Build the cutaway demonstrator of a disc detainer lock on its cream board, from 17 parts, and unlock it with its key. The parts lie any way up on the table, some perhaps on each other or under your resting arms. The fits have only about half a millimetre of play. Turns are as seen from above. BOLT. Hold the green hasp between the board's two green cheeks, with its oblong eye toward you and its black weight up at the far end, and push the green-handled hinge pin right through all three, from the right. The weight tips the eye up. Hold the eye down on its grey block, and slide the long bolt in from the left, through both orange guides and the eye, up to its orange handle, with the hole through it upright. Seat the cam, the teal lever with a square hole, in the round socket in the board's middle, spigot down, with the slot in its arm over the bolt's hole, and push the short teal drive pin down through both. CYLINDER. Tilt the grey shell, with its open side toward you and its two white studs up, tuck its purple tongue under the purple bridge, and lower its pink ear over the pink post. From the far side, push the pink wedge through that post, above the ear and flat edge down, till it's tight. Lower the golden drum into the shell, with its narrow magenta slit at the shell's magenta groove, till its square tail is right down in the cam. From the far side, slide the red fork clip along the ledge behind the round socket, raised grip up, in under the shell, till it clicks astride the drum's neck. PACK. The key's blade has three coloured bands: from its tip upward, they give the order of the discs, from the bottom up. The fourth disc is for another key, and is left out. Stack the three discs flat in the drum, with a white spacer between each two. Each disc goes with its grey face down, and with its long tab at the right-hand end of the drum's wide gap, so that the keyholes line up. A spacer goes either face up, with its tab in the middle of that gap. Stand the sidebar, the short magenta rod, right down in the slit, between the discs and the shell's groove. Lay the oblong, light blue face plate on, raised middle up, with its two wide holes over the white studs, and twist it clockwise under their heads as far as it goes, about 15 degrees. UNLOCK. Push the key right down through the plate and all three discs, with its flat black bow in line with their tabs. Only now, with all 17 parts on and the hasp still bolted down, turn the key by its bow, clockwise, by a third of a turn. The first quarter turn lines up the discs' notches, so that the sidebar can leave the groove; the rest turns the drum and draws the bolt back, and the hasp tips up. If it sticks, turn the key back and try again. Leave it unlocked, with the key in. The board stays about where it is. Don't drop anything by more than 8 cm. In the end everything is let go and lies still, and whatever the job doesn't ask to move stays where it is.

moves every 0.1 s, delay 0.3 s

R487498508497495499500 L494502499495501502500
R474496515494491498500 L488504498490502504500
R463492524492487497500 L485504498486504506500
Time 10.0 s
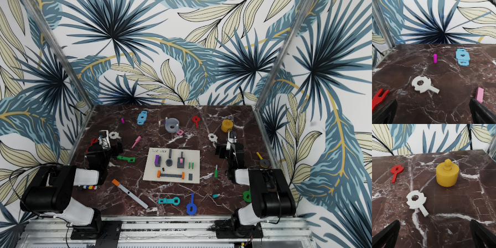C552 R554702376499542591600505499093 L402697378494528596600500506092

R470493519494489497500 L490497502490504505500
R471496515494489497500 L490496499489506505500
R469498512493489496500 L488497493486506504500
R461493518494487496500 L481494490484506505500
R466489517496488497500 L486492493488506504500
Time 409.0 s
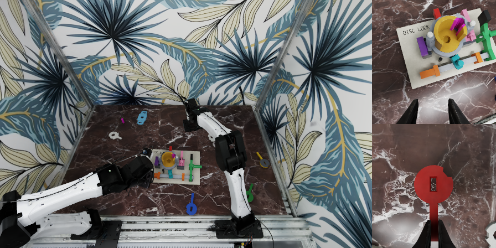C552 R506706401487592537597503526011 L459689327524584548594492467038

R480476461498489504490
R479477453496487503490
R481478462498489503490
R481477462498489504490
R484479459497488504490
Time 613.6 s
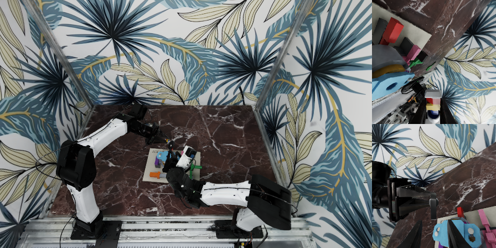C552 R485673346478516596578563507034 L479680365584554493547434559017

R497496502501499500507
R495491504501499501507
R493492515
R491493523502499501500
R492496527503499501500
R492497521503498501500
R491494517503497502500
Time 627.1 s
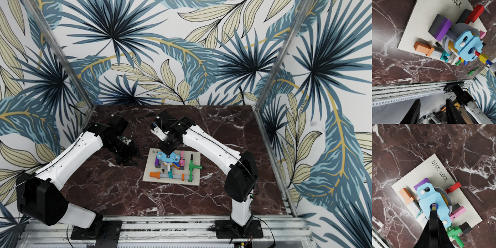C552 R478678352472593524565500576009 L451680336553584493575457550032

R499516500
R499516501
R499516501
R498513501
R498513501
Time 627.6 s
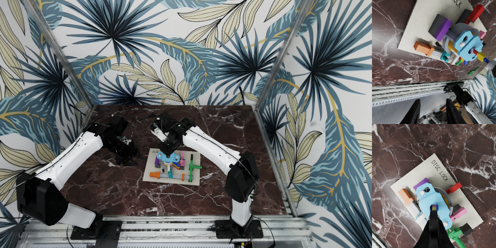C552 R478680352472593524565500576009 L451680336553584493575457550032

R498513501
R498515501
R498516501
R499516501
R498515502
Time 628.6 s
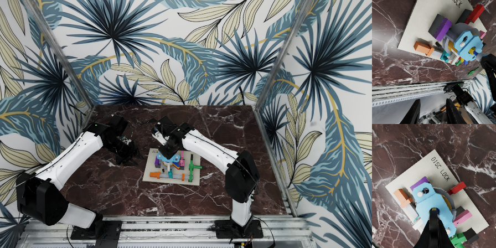C552 R478686352472593524565500576009 L451680336553584493575457550032

R499518501
R499518501
R499521501
R499522501
R499523501
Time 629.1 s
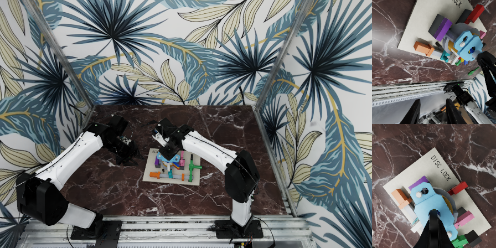C552 R478689352472593524565500576009 L451680336553584493575457550032

R499522500
R499516501
R499511501500501500492
R499510501
R499510501
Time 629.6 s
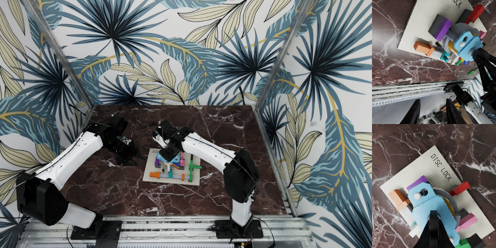C552 R478692352472593524565500576009 L451680336553584493575457550032

R499510501
R499510501
R499509501
R499506501
R499504501
R499504501
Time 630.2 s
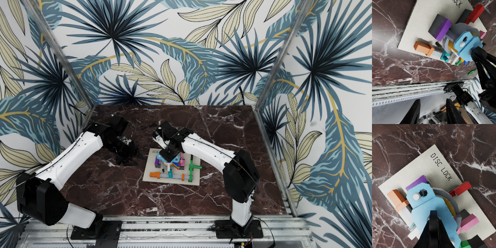C552 R478693352472593524565500576009 L451680336553584493575457550032

R499504501
R499504501
R499504501
R497495499501499501514 L501499503
R494487497502498502500 L502498505
R494487497502498502522 L502498505
R499489496500499500512 L502497505
R500490494499499499506 L501496504
R501490494 L501495504
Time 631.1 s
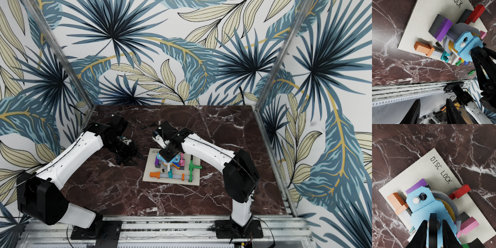C552 R477693353470592526565500576024 L451681336553585492576458550032

R500490494 L501497503
R501491494 L500499501
R501492494 L500500500
R503496495
R503498496
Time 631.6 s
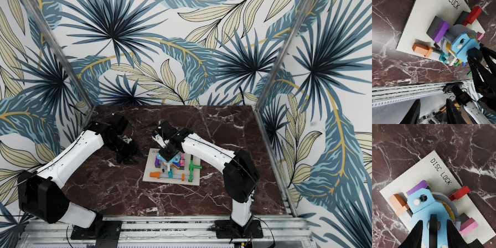C552 R476692353470592526565500576032 L451680337553584493575457550032

R502498498
R509486496500500499500
R516475494499501499500
R519462494
R519456495500501502500
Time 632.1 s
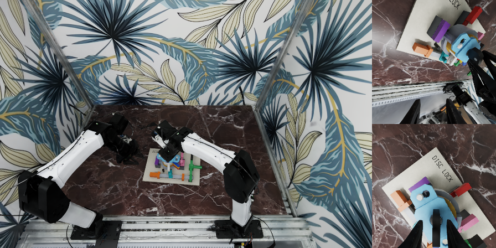C552 R477691352471593524565500576032 L451680337553584493575457550032

R517462495
R529483494495500502500 L503498505499497504500
R539501494490499503500 L505496509497493509500
R544512493488498503500 L505496511496491512500
R544513492488498505500 L507497515496488516500
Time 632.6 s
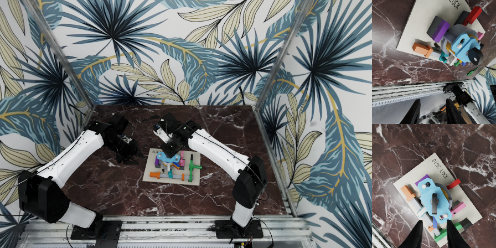C552 R481675349468591526565501576032 L451680337553585492575457550032

R540510490490498508500 L508498517496486519500
R536507490491498509500 L509498517497486519500
R537504488493499512500 L511501518499484519500
R536503486493498514500 L512505518501483520500
R534505485494498514500 L513506519502484519500
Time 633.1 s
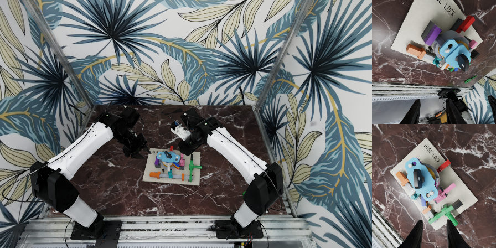C552 R499675348464592518568513572032 L459676343543590494576468557032

R533505487496501514500 L514511518503483518500
R529507487497502514500 L511515517504483517500
R527508488498503513500 L509516515504484516500
R517506492499501510500 L504512513504488513500
R506505496500498507500 L503510510504490511500
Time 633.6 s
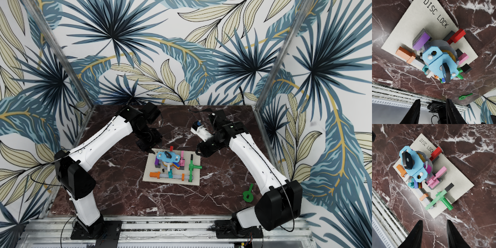C552 R516674345452586516570527566032 L469677349527596499571480567032

R498505498499497505500 L502510507505493509500
R497507498499497504500 L504510505504494508500
R498508499499498503500 L504510505504495507500
R499508499499498503500 L504509507504496506500
R499507499499498503500 L502507507505496506500
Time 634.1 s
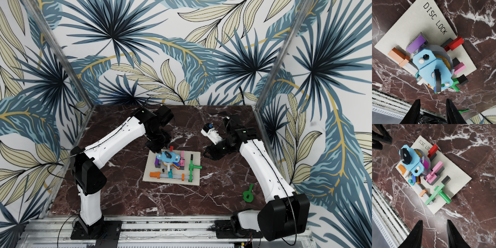C552 R522674343446582518571532563032 L475681351516599504566486574032

R499505500 L503506508505497505500
R499503501 L503506508505497505500
R499502501 L503506508505497504500
R500502501 L500506508504498504500
R500502500 L498504507504498504500
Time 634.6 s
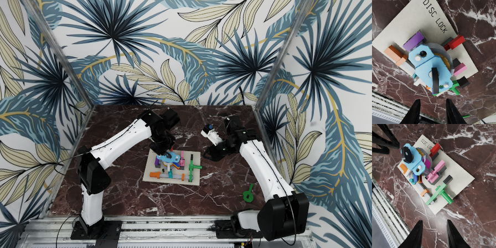C552 R522675342444581517569534564032 L478683351512599506565488575032

R501502500 L497503508503498503500
R501502500 L496503507503498503500
R501502500 L496503507503499503500
L496504506503499503500
L496503505503499503500
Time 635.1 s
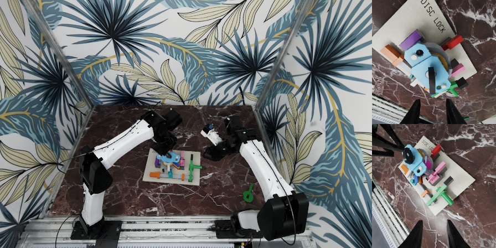C552 R522675343443580517568535565032 L480684351511599507564487576032

L497503504
L498503502
L499503500
L499503499
L499502498
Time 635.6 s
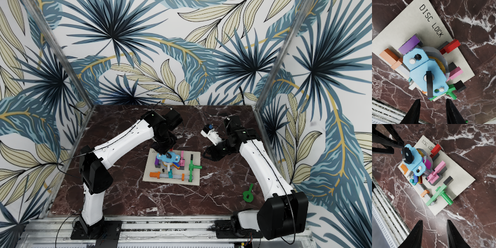C552 R522676343443581517568535564032 L479684353509599510564486576032

L499502498
hold
hold
hold
hold
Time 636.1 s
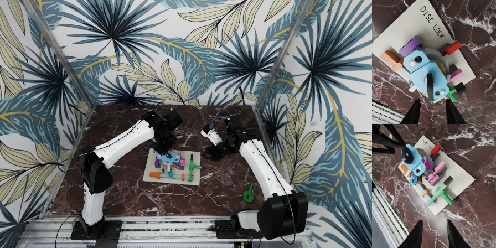C552 R522676343443581517568535564032 L479685353508599510564487576032

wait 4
L501498500
hold
hold
hold
L498499500499499500495
L495499501498499501495
L494507500495499504500
L493515501493498507500
L495521501492499507500
L494523500492499507500
L494520499494499505500
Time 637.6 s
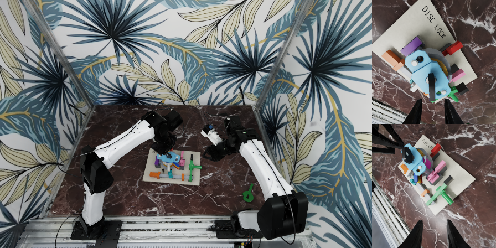C552 R522676343443581516568535564032 L478685353507599509564489576028

L495515500495499504500
L495514500496499503500
L495515499496499503500
L494513499496499503500
L498507501498499501500
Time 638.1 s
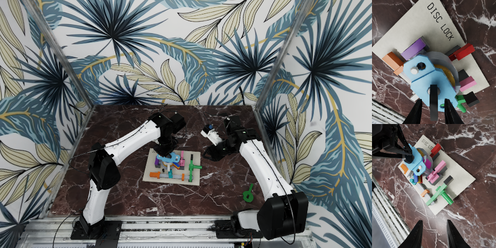C552 R522676343443581516568535564032 L478692352501600503564498576028

L503501502500500499500
L502501502
L501501503
L500501503
L500501502
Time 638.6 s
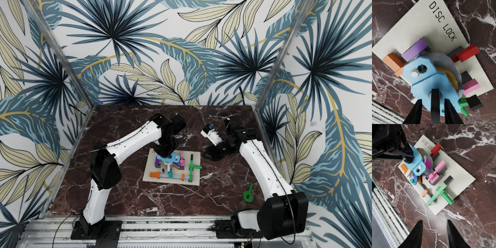C552 R522676343443581516568535564032 L478693352499600501564499576028

L500501502
L500501502
L500501502
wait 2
L500501501499500500472
L500501500499501500472
L500501500499501500491
L499501500500501500492
L501501499500510501492
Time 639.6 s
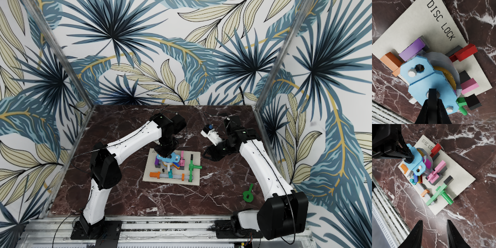C552 R522676343443581516568535564032 L479694352500600501564499576009

L502501498500518501492
L503501498500525501492
L502501498500529501492
L499501501501529500492
L497501503501528500492
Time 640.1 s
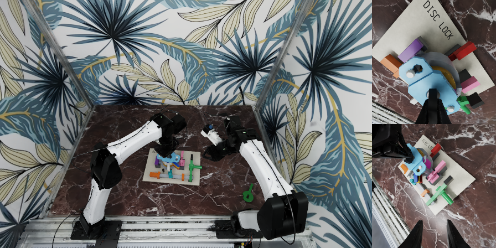C552 R522676343443581516568535564032 L479694352500600501571499571009

L498501502501527500492
L499501501501527500492
L500501501501527500492
L500501501501528500492
L500501501501528500492
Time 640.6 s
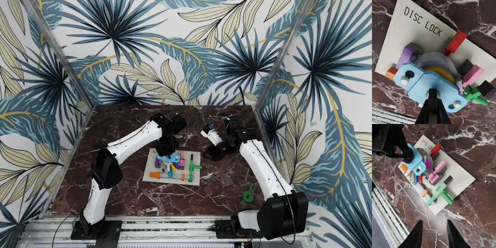C552 R522676343443581516568535564032 L479694352500600501590499544009

L500501501501528500492
L500501501501528500492
L500501501501528500492
L500501501501527500492
L500501501501527500492
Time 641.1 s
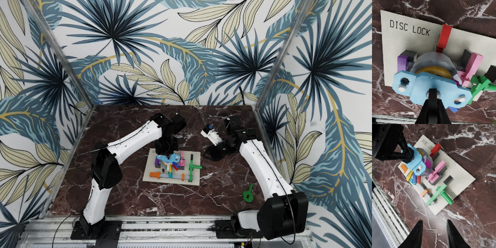C552 R522676343443581516568535564032 L479694352501600501599499514009

L500501502501527500492
L499501502501528500492
L499501502501528500492
L499501502501528500492
L500501502502527500492
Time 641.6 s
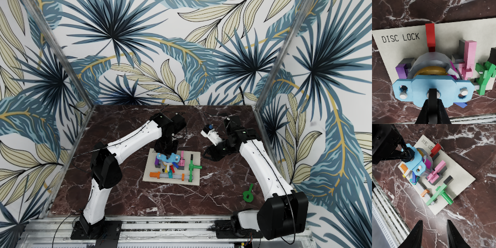C552 R522676343443581516568535564032 L479694352501600500599499483009

L500501502502527500492
L500501502502527500492
L499501502501527500492
L499501501501525500492
L499501502501524500492
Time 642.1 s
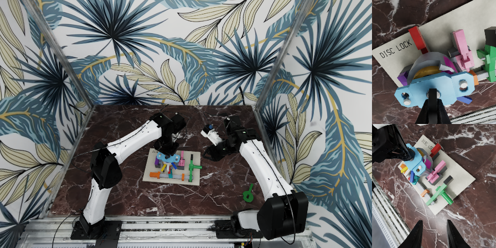C552 R522676343443581516568535564032 L478694352501600500588499453009

L499501502502523500492
L499501502502522500492
L499501502502522500492
L499501502501522500492
L499501502501522500492
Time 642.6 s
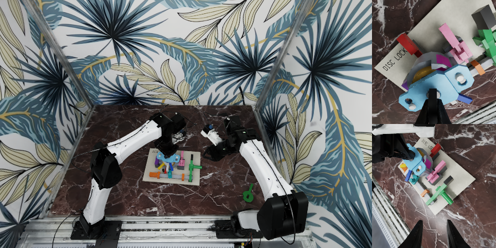C552 R522676343443581516568535564032 L478694352501600499572499431009

L499501502502522500492
L499501502502522500492
L499501502502522500492
L499501502501522500492
L499501502501522500492
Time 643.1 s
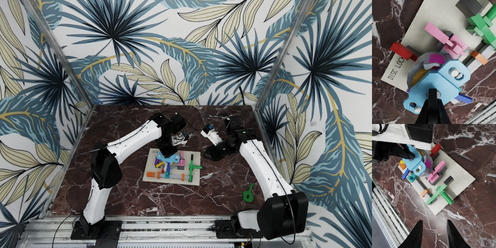C552 R522676343443581516568535564032 L478694352501600499553499415009

L499501502501520500492
L500501502502519500492
L501501501501513500492
L502501500501508500492
L501501500501506500492
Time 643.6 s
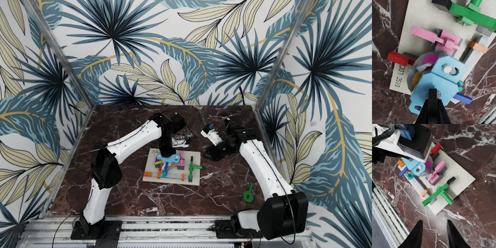C552 R522676343443581516568535564032 L478694352501600499532499405009

L501501500501506500492
L501501501501505500492
L501501500501505500492
L501501501501505500492
L501501501501505500492
L498497499500501499514
L495493497500497499500
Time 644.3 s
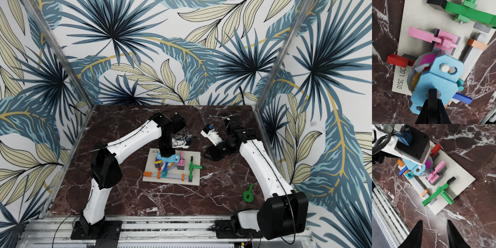C552 R522676343443581516568535564032 L478694352501600499527499404009

L495493497500497499522
L497492496500495499512
L498491497500495499506
L498491498500495498500
L498491498500495498500
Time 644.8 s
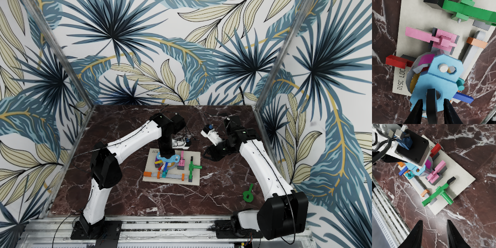C552 R522676343443581516568535564032 L478694351501600499524498403029

L498491497500495499500
L500479499504495495500
L501468501509496490500
L497457504514496486500
L493454508517495483500
L481468513514492486500
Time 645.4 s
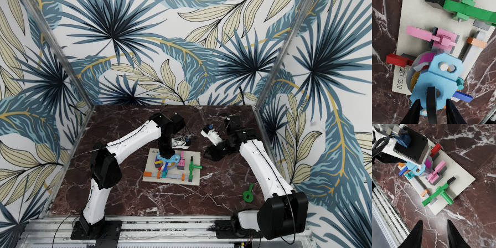C552 R522676343443581516568535564032 L477692351502600500526499403032

L473484518509489491500
L467496519505487495500
L480502515503491497500
L478501511503491497500
L473498510504490496500
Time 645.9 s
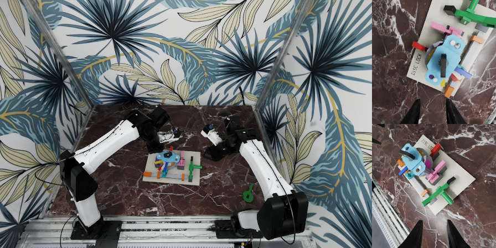C552 R522676343443581516568535564032 L468679353514598515535509407032

L465497509504488496500
L474496509504491496500
L476497507505491497500
L473501505504490497500
L467503503504489498500
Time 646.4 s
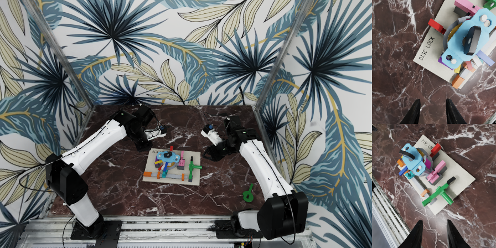C552 R522676343443581516568535564032 L453680356512598518548510413032

L473500506504490497500
L480500505504493498500
L484501504504494498500
L485503502503494499500
L485502502503495499500
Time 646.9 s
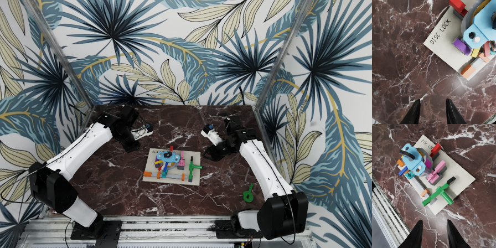C552 R522676343443581516568535564032 L441680356511597521558511420032

L489501504503496499500
L491501504503497499500
L493501504503497499500
L493501503503497499500
L493501504503498499500
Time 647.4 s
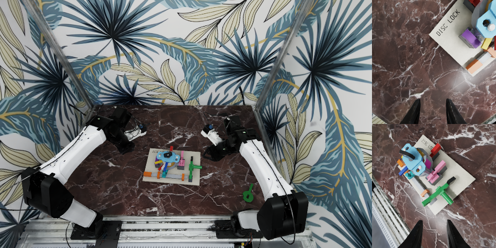C552 R522676343443581516568535564032 L434681355509597522564511424032

L493501504503498500500
L496501505503498500500
L499500505
L499499505503500499500
L499499505
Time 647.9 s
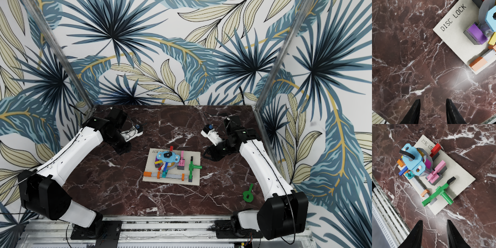C552 R522676343443581516568535564032 L431682354508597522566511426032

L500499505
L501500505
L502500504
L501500503
L501499502
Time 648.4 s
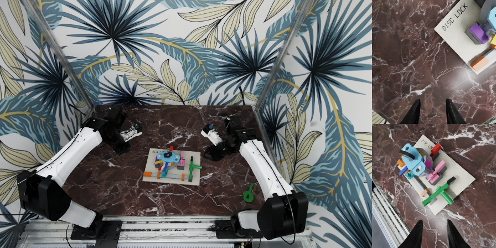C552 R522676343443581516568535564032 L430682354509597523567512427032

hold
hold
hold
hold
hold
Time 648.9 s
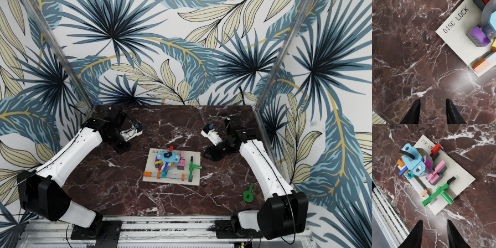C552 R522676343443581516568535564032 L430682355509596525567513426032

hold
hold
hold
hold
hold
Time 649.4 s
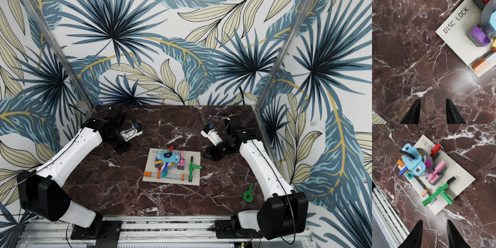C552 R522676343443581516568535564032 L430682355509596525567513426032

hold
hold
hold
hold
hold
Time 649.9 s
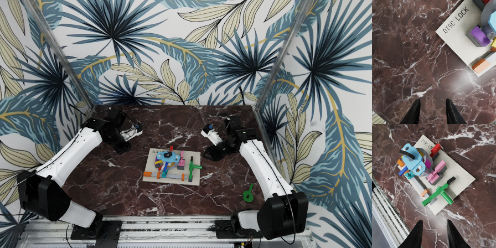C552 R522676343443581516568535564032 L430682355509596525567513426032

done
